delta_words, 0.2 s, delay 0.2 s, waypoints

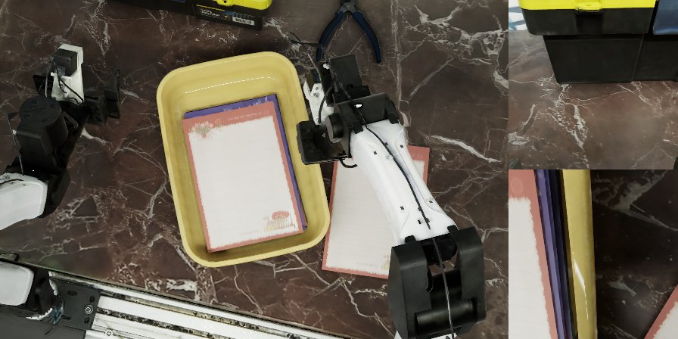R 99 1011 250, -25 97 6, 95 24 17, 9. L -276 979 381, 20 35 92, 98 1 -22, 87. Camera 1078, 0 98 21, 100 0 0

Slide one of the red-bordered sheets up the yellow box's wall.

R up 4 near 20 cw 11 close 9
